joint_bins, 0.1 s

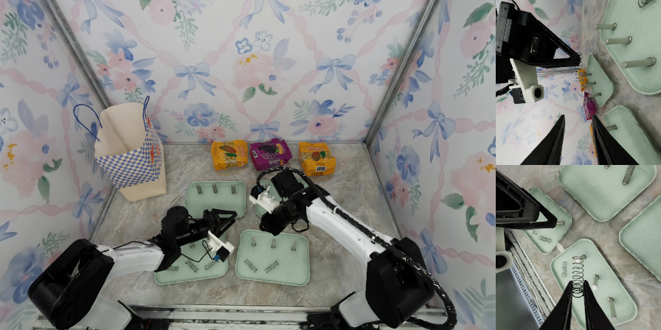R joints 27 85 64 -48 -23 -12, 261 -93 141, 10 51 -85, 70 -64 -30, 16. L joints -34 89 30 46 29 101, 289 9 149, 42 -88 -21, -4 21 -98, 38. Camera -103 -56 878, 64 1 -76, -3 -100 -3

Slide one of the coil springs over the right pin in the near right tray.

130 130 130 130 129 134 0 127 134 130 133 128 127 114
